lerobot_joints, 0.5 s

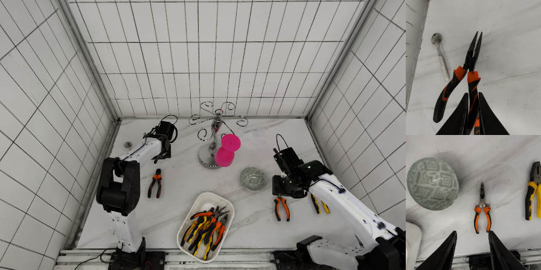R joints 20 68 56 -65 7 28, 221 -246 130, 25 -4 -97, -14 -99 1, 50. L joints -13 108 79 -41 -24 -17, 430 277 86, 40 33 -86, 19 -94 -27, 15. Camera -132 57 884, 65 0 -76, -1 -100 -1
{"right_j1.pos": 20.4, "right_j2.pos": 68.1, "right_j3.pos": 55.5, "right_j4.pos": -64.8, "right_j5.pos": 7.4, "right_j6.pos": 28.1, "right_grip.pos": 53, "left_j1.pos": -12.8, "left_j2.pos": 108.2, "left_j3.pos": 78.9, "left_j4.pos": -40.5, "left_j5.pos": -24.4, "left_j6.pos": -16.9, "left_grip.pos": 16}

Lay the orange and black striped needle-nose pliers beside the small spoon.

{"right_j1.pos": 20.4, "right_j2.pos": 68.1, "right_j3.pos": 55.5, "right_j4.pos": -64.8, "right_j5.pos": 7.4, "right_j6.pos": 28.1, "right_grip.pos": 53, "left_j1.pos": -10.2, "left_j2.pos": 119.0, "left_j3.pos": 85.5, "left_j4.pos": -32.7, "left_j5.pos": -21.9, "left_j6.pos": -17.0, "left_grip.pos": 0}
